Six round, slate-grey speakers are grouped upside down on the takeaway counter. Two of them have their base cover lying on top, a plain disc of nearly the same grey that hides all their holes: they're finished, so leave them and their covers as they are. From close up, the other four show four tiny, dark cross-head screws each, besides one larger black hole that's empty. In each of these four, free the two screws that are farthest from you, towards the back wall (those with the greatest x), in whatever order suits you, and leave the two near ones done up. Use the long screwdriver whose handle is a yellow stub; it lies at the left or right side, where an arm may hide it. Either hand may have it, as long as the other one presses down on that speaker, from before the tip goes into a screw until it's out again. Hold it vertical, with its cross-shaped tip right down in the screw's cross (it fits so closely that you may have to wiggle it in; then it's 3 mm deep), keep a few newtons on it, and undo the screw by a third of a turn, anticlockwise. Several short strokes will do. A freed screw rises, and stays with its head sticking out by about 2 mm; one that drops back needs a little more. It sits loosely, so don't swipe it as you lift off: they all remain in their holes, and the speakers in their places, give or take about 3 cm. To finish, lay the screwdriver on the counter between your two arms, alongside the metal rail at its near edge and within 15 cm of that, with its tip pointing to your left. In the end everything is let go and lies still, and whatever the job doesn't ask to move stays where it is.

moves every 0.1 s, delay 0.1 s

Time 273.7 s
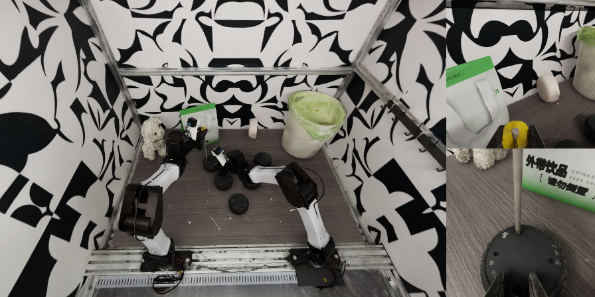C551 R492714394430550551559502580023 L483659404551507586586500449022

R503515494496499496500 L501504497
R503514494496500497500 L501504496
R503514494496500497500 L500504497
R503515494496499497500 L499504497
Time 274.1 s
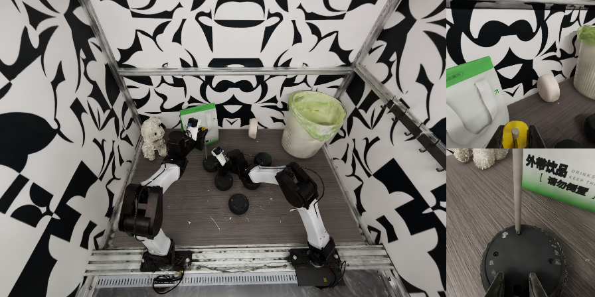C551 R492714394430550551559502580023 L483659403551508586586502449022

R503515494497499497500 L499504499
R503515494497499497500 L499504499
R503515494497499497500 L499504499
R503515494496500497500 L499504499
